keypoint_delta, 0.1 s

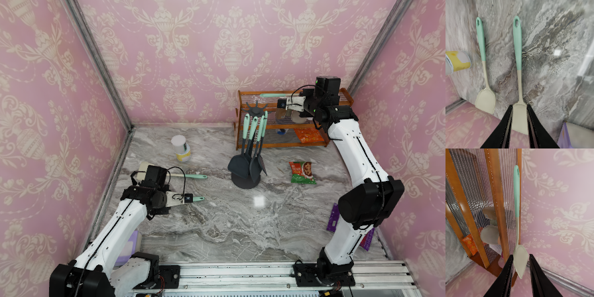R 309 503 667, -3 43 90, -2 -90 43, 26. L -213 757 360, 2 92 40, 5 40 -91, 23. Camera 857, 1 77 63, 100 -1 0

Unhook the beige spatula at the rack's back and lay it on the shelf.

done
